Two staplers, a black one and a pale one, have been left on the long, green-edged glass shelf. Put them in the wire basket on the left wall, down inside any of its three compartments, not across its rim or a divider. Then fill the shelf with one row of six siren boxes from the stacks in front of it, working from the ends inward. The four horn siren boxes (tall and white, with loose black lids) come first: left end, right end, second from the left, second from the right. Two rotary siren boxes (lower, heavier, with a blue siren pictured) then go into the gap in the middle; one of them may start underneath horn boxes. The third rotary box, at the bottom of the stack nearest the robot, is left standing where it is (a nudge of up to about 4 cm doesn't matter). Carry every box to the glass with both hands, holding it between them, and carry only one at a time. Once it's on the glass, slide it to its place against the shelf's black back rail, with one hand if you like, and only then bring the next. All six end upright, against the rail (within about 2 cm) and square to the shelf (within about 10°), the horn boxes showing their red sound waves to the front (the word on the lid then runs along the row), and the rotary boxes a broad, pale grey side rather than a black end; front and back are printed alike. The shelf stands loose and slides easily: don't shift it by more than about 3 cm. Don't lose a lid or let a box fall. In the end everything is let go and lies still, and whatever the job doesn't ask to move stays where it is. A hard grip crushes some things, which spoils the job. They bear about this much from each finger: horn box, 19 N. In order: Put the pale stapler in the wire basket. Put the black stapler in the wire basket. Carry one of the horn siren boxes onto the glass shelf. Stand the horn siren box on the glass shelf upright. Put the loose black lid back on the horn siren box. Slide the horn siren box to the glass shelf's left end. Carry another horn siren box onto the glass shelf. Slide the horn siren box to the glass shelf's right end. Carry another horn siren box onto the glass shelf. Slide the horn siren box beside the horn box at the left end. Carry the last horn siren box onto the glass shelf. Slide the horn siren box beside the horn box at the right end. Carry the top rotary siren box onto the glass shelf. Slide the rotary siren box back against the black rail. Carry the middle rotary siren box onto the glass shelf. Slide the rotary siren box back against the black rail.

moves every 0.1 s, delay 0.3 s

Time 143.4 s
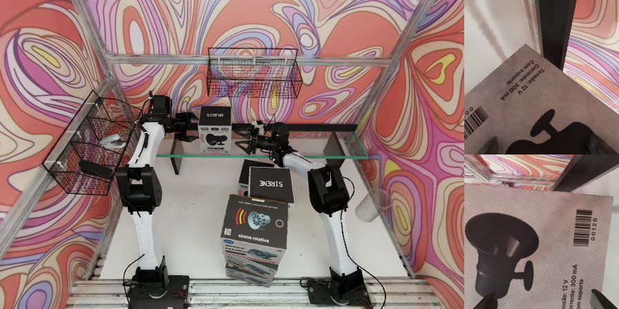C549 R508665418405506530507600501071 L466658426559560555511427567069

R557499443480513490500 L503453500534512554500
R556504443481515490500 L504461503532512556500
R556506442483517490500 L507466504530510557500
R556505442485518491500 L511464504529509557500
R554504440484520494500 L526464502528507554500
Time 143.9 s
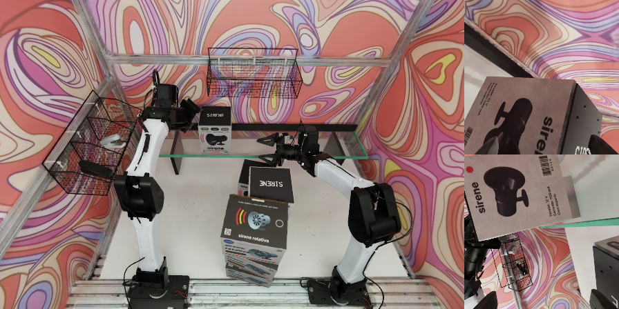C549 R531658393411526537517595473071 L468641426537558572561426529069

R552505439482523497500 L539465501527506551500
R541505435479522503500 L552472499525501543500
R531505431478521508500 L565478498523499536500
R515506436480514510500 L574488497522496528500
R505507441481508511500 L577500498521494524500
